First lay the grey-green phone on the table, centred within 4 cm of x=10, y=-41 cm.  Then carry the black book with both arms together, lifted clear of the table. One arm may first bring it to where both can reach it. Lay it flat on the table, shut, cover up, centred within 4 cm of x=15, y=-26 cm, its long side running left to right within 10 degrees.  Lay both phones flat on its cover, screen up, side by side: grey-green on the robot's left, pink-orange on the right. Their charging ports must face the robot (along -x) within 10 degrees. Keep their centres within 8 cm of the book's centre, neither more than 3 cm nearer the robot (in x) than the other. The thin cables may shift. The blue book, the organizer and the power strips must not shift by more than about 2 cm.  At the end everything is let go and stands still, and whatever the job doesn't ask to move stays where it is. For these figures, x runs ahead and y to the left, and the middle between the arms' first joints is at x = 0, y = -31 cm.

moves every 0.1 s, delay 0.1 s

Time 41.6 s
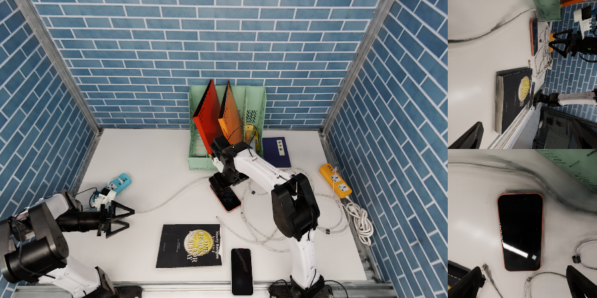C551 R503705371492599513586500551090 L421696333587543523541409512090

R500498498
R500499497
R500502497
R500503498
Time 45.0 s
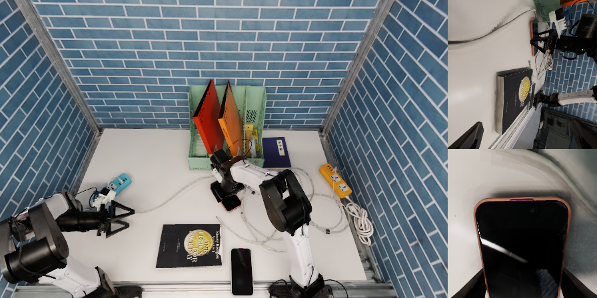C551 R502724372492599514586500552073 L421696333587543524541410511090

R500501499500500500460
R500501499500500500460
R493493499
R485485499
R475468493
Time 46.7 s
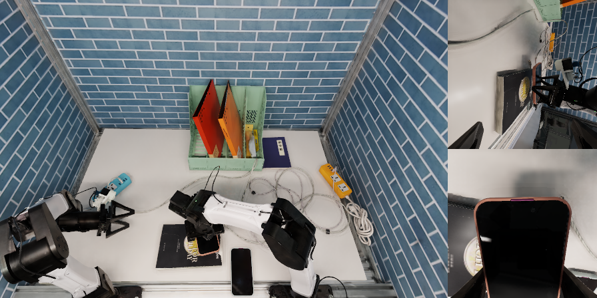C551 R483711323502599511598496517074 L421696333587543523541410511090

R498502488506519505490
R498502501506513505490
R497499506506509505490
R495496508506506505490
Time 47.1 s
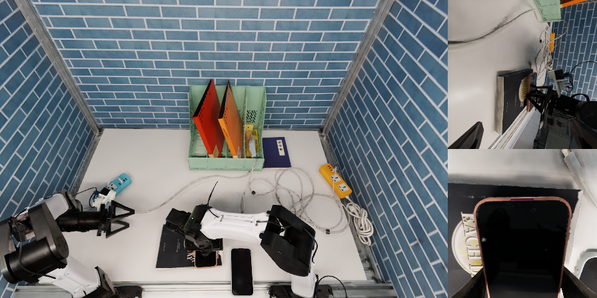C551 R484716318503599511600497504074 L421696333587543523541410511090

R496497508505504504490
R498498507505503503490
R499499507505503502490
R499500506504503501490
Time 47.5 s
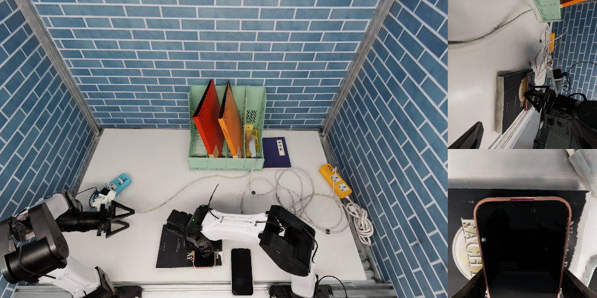C551 R483718318501599513600499503074 L421696333587543523541410511090

R499500506504503501490
R500500506504503501490
R500500506504502500490
R500499505503502500490
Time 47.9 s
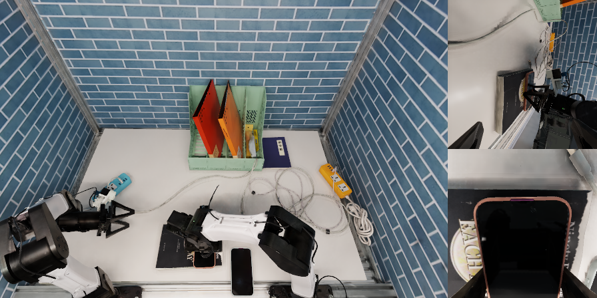C551 R483718318501599514600499502074 L421696333587543523541410511090

R500499504
R500499504502502501490
R500499504502502501490
R500499504
R500499504
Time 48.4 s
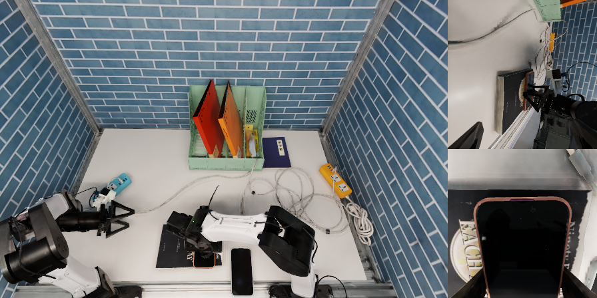C551 R483718318501599514600499502074 L421696333587543523541410511090

R500499504
R500499503
R500499503
R500498503
R500498503
R500498503
R500499503
R500499502
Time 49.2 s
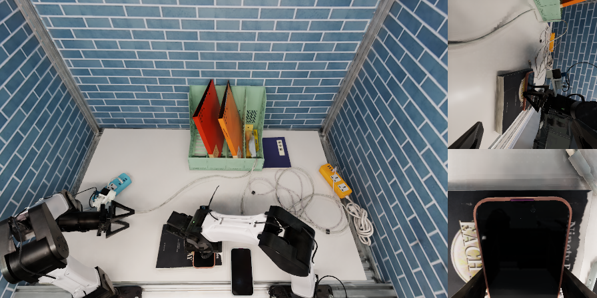C551 R483719319501599515600499501074 L421696333587543523541410511090

R500498502
R500498502
R500499502
R500499502
R500499502
R500499501
R500499501
hold
R500499501501500500517
R501499501501500500517
R500499501501500500516
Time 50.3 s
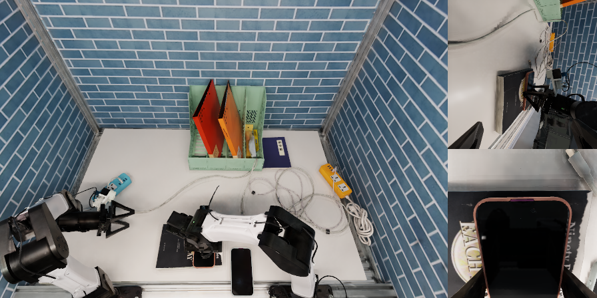C551 R483718321500598518600500500089 L421696333587543523541410511090

R500499494
R500500489496498499500
R501500490496498499500
R501488491496499499500
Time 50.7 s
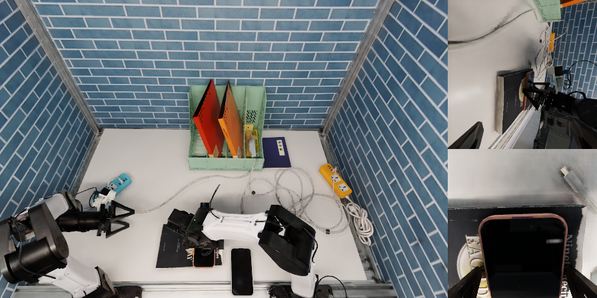C551 R483718322500598519600500499089 L421696333587543523541410511090

R501477492497499499500
R501461492
R500448493498499502500
R513453485496499502500
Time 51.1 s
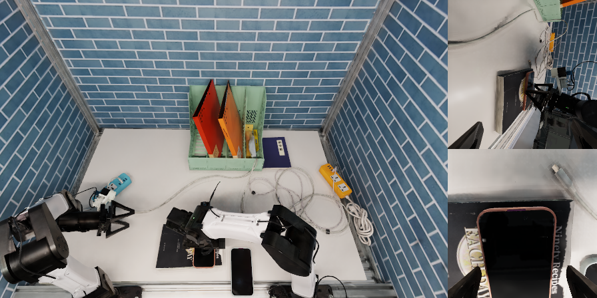C551 R484711321501598517600499500090 L421696333587543523541410511090

R526465477494500501500
R548483464491500499500
R562496455488500498500
R566501451487500498500
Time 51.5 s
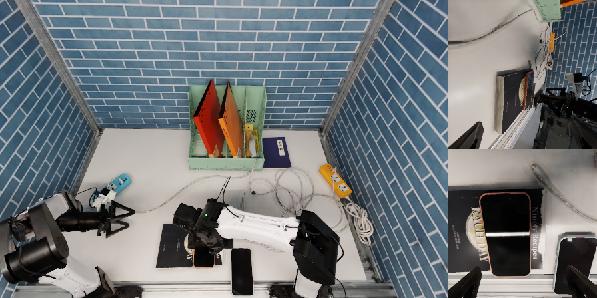C551 R496703313500599513600500500090 L421696333587543523541410511090

R561500452487501500500
R546500461489501501500
R536500468490501500500
R519501479493500499500
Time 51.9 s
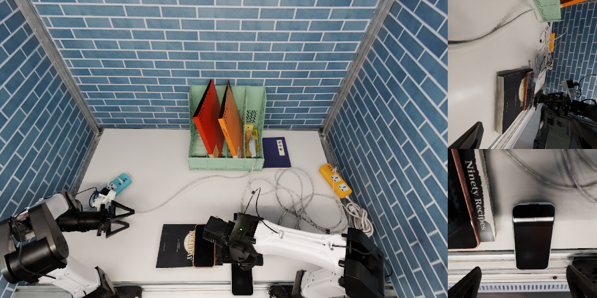C551 R513702301499600504600501499089 L421696333587543523541410511090

R509501487495500499500
R503501492496500499500
R501501494497500500500
R501501494
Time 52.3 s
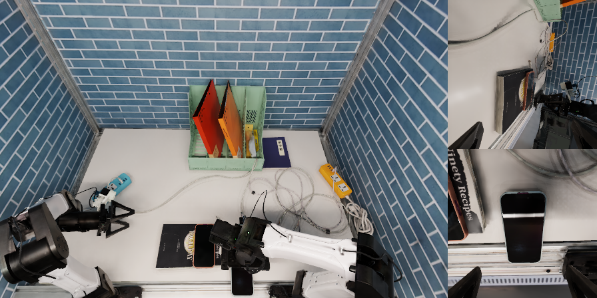C551 R515703299500600501600500499090 L421696333587543523541410511090

R502501495
R501500496
R501499497
R501499498
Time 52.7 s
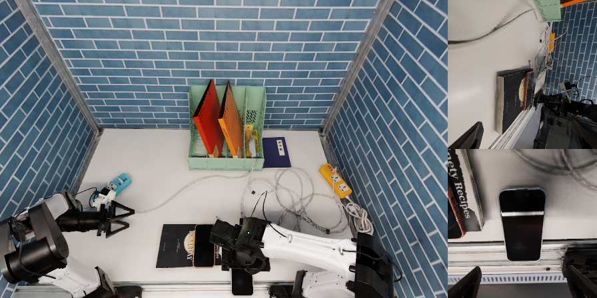C551 R515703298500600499600500499090 L421696333587543523541410511090

hold
hold
hold
hold
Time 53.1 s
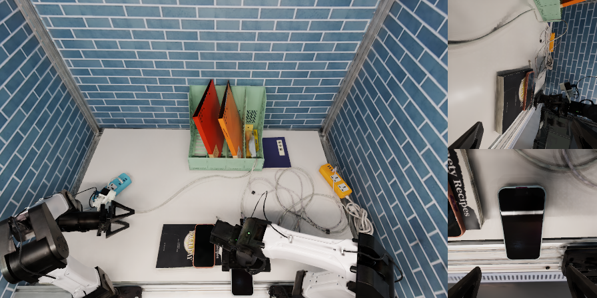C551 R515703298500600499600500499090 L421696333587543523541410511090

hold
R499509500
R499518501
R498531501
R495535503
R492532504
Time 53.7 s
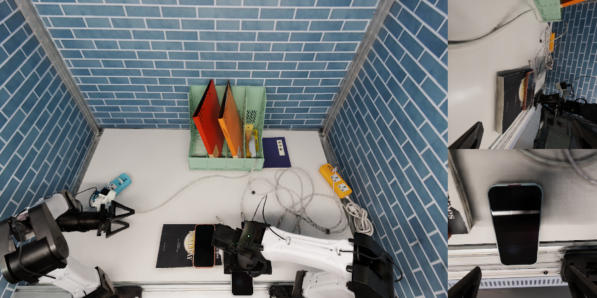C551 R518710297503600498600497499090 L421696333587543523541410511090

R489527506502500503500
R487523506502500504500
R489521505502500504500
R491518505501500503500
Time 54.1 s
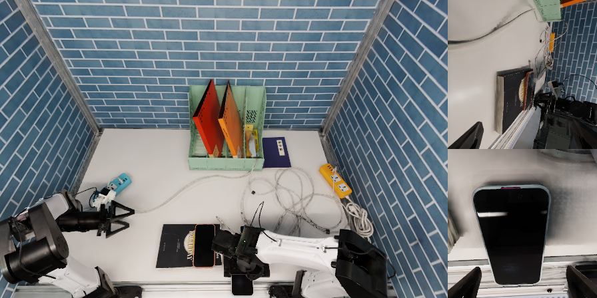C551 R517718297502600498600498499090 L421696333587543523541410511090

R491514504501500503500
R492513504
R494512503
R495512503
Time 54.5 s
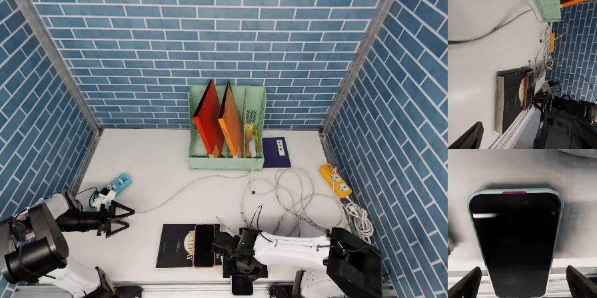C551 R516721297501600498600499499090 L421696333587543523541410511090

R495512503
R495511503
R496508503
R496505503
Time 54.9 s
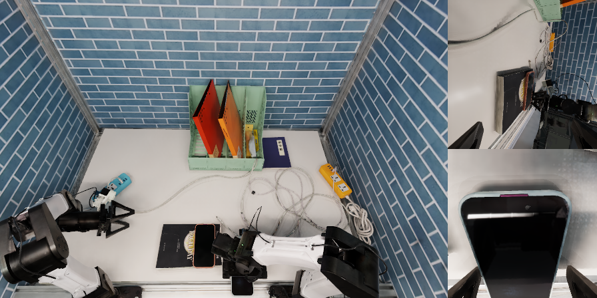C551 R516724298501600499600499499090 L421696333587543523541410511090

R496504503
R497504502
R498504502
R498503502
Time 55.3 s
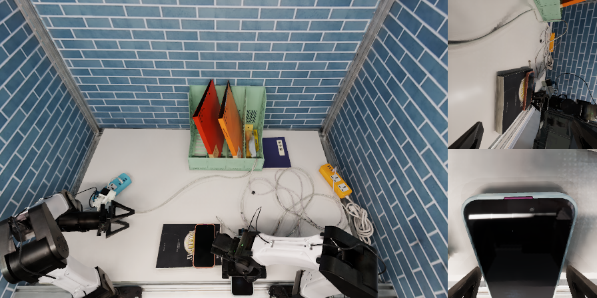C551 R515724298500600499600500499090 L421696333587543523541410511090

R499502501
hold
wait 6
R499501500500500500460
R499501500500500500460
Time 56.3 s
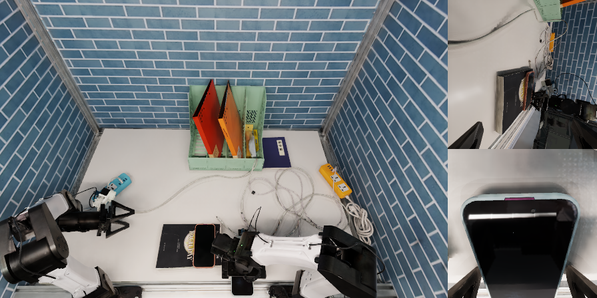C551 R515725298500600499600500499073 L421696333587543523541410511090

R500500500500500499460
R500500500500499500460
R500500501500500500460
R500488501
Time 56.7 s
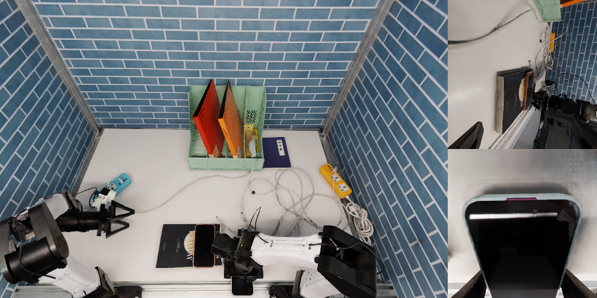C551 R515725298500600499600500499074 L421696333587543523541410511090

R500477500
R498457501
R495438503
R484438507
R480449507
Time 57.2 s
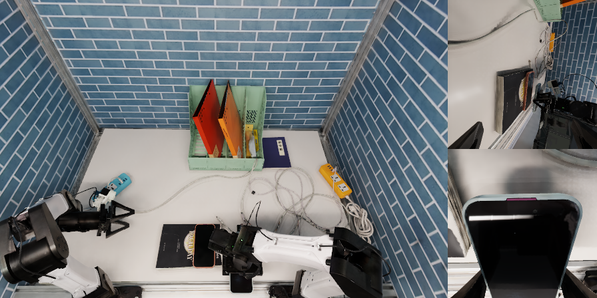C551 R511711300497600500600503499074 L421696333587543523541410511090

R468471511499499496490
R457486515499499495490
R445494520500499497490
R438494522
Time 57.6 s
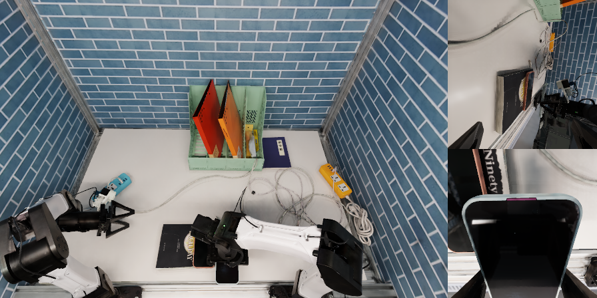C551 R498707305501600498600499499074 L421696333587543523541410511090

R436493523
R435492523
R437493523
R439493522
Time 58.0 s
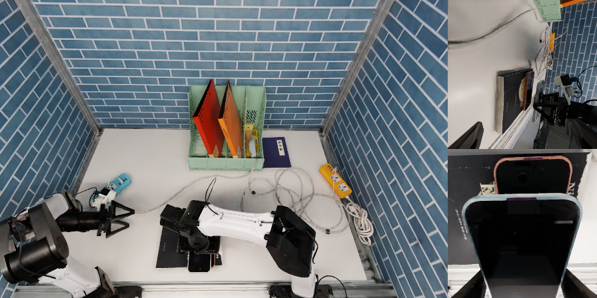C551 R474708313499600498600501500074 L421696333587543523541410511090

R448495519
R457496515
R479504506500499496490
R496510500500499496490
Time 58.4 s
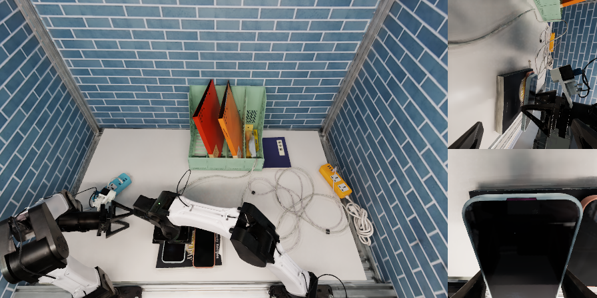C551 R456710321497600499600503500074 L421696333587543523541410511090

R508511496500500496490
R508510496
R503507499
R498503500
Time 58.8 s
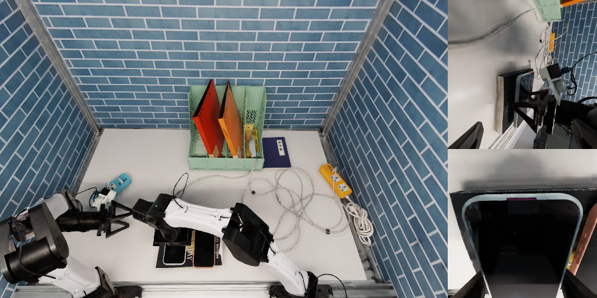C551 R459716319503600497600497500074 L421696333587543523541410511090

R496500501502500502490
R496500501502500502490
R497502501
R499504500
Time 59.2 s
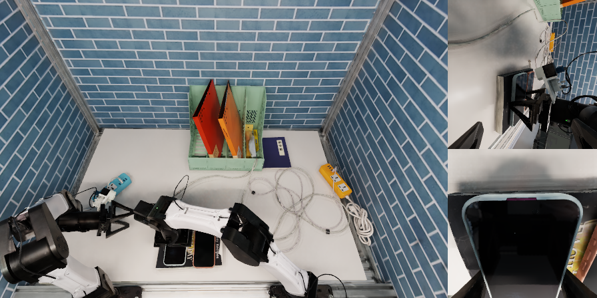C551 R458718319501600497600499500074 L421696333587543523541410511090

R499502500
hold
hold
hold
R499499500502500501514
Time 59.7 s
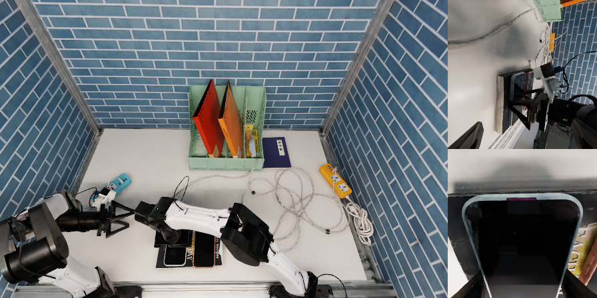C551 R458719319501600497600499500074 L421696333587543523541410511090

R499499500501500500514
R500499500501500500513
hold
hold
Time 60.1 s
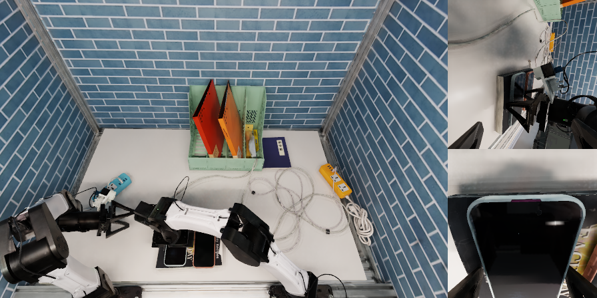C551 R458719319500600498600500500086 L421696333587543523541410511090

hold
R501488500
R502477500
R504459501
R506444503
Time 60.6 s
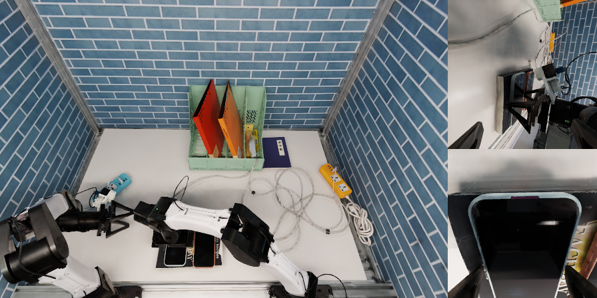C551 R458716319501600498600499500086 L421696333587543523541410511090

R521442508
R537445514
R555450519
R564454527
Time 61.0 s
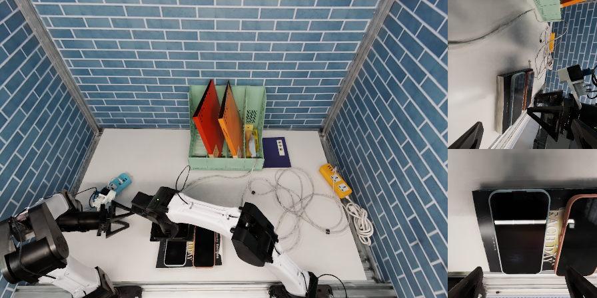C551 R463701322500600499600500499086 L421696333587543523541410511090

R557464524
R545472518500497500500
R526483508500496500500
R513489501500495500500
